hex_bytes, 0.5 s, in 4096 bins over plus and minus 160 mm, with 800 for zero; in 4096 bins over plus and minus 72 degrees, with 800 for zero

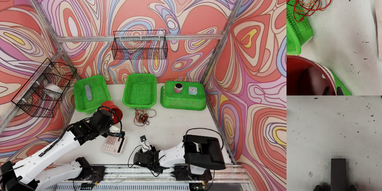R -20 839 262, -27 70 66, 93 0 37, 34. L -214 680 356, 15 79 60, -41 60 -68, 7. Camera 853, -3 76 65, 100 3 0

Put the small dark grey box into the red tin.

7FF8028008067FD7FF9F6800800800800800800FFF
